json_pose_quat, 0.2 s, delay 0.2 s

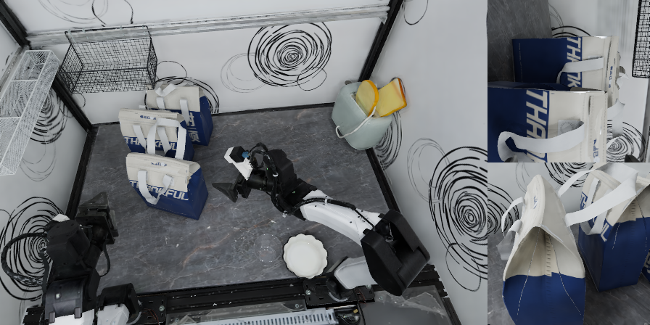R 305 0 240, 45 87 -23, 89 -46 -2, 92. L 223 311 262, 94 1 -34, 34 -8 94, 64. Camera -138 -33 940, 56 -3 -83, -10 -100 -2
{"right": {"position": [0.305, 0.000, 0.240], "rotation": [0.327, -0.672, -0.402, -0.529], "gripper": 0.092}, "left": {"position": [0.223, 0.311, 0.262], "rotation": [0.387, 0.600, 0.555, 0.426], "gripper": 0.064}}

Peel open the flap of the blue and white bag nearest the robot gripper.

{"right": {"position": [0.299, 0.020, 0.253], "rotation": [0.345, -0.654, -0.428, -0.519]}, "left": {"position": [0.220, 0.310, 0.270], "rotation": [0.406, 0.592, 0.569, 0.401], "gripper": 0.063}}
